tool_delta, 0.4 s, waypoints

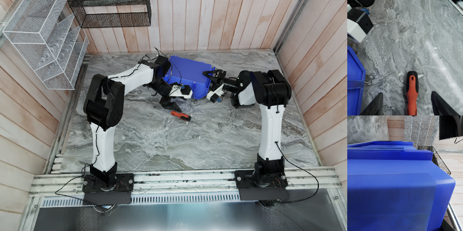R 136 734 643, -94 -6 34, 4 -100 -4, 54. L 24 741 495, 67 71 -22, -36 6 -93, 65. Camera 842, -1 86 51, 100 2 0

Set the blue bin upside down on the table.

R498480494502498506459 L495516508492499495501
